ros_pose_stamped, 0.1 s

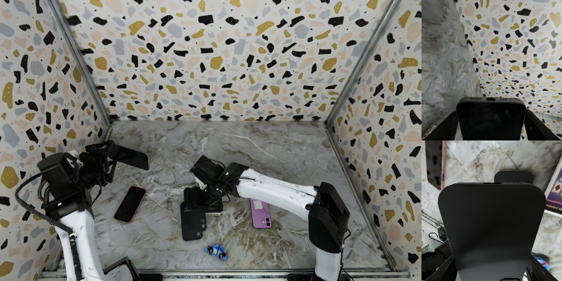R 208 99 132, -3 46 -89, 12 -88 -46, 74. L 309 362 305, 93 -26 -28, 26 -9 96, 71. Camera -138 62 889, 65 -1 -76, 0 -100 1
right_pose: {position: {x: 0.2077, y: 0.0994, z: 0.1316}, orientation: {x: -0.969, y: -0.064, z: -0.002, w: 0.238}}
right_gripper: {position: 0.0737}
left_pose: {position: {x: 0.3087, y: 0.3623, z: 0.3048}, orientation: {x: 0.640, y: 0.479, z: 0.367, w: 0.476}}
left_gripper: {position: 0.0712}

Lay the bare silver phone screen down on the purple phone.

right_pose: {position: {x: 0.2120, y: 0.1020, z: 0.1089}, orientation: {x: -0.992, y: -0.063, z: 0.004, w: 0.105}}
right_gripper: {position: 0.0549}
left_pose: {position: {x: 0.3086, y: 0.3634, z: 0.3026}, orientation: {x: 0.641, y: 0.482, z: 0.365, w: 0.473}}
left_gripper: {position: 0.0550}
